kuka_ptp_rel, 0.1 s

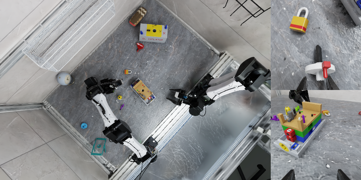R joints 90 74 7 24 61 39, 145 -90 72, 87 37 -32, 39 -92 0, 60. L joints -10 144 121 -59 39 108, 482 104 36, -2 -64 -76, -86 40 -31, 28. Camera 289 91 928, 5 -5 -100, -73 -68 0

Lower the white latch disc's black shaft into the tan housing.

R: GRIP(59.6)
L: PTP_REL {A1 0.04, A2 -0.04, A3 -0.17, A4 0.13, A5 0.01, A6 0.03}
L: GRIP(28.2)
